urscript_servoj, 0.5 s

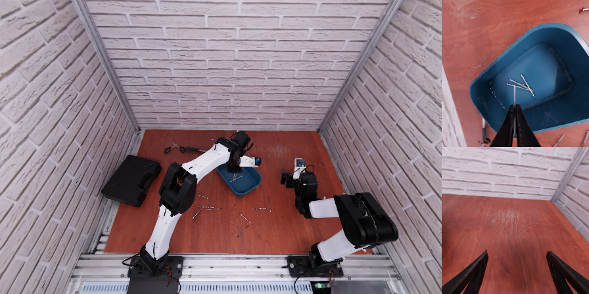R joints 6 90 20 50 10 -2, 386 -297 91, 93 -9 -36, -6 -99 10, 89. L joints -39 126 111 -55 0 55, 399 -21 104, 26 -22 -94, -96 5 -28, 2. Camera -115 71 882, 64 -1 -77, -1 -100 1
servoj([0.1014, 1.5771, 0.3477, 0.8684, 0.1759, -0.0265]) # right
rq_move(0) # right
servoj([-0.6830, 2.2041, 1.9413, -0.9521, -0.0035, 0.9682]) # left
rq_move(248) # left

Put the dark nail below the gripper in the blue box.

servoj([-0.6867, 2.2085, 1.9627, -0.9739, -0.0130, 0.9621]) # left
rq_move(253) # left
